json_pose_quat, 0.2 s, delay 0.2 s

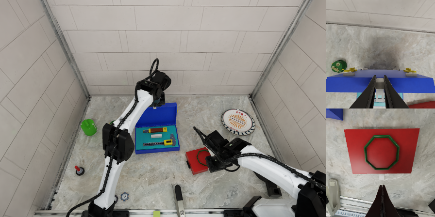R 204 -178 89, 17 4 -98, 26 -97 1, 0. L 511 103 198, 53 4 -85, 9 -100 0, 16. Camera -122 66 886, 65 -1 -76, -1 -100 1
{"right": {"position": [0.204, -0.178, 0.089], "rotation": [0.009, -0.987, -0.130, -0.088], "gripper": 0.000}, "left": {"position": [0.511, 0.103, 0.198], "rotation": [0.011, -0.961, -0.042, -0.274], "gripper": 0.016}}

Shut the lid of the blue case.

{"right": {"position": [0.204, -0.178, 0.090]}, "left": {"position": [0.431, 0.098, 0.200], "rotation": [0.009, -0.986, -0.050, -0.156], "gripper": 0.014}}
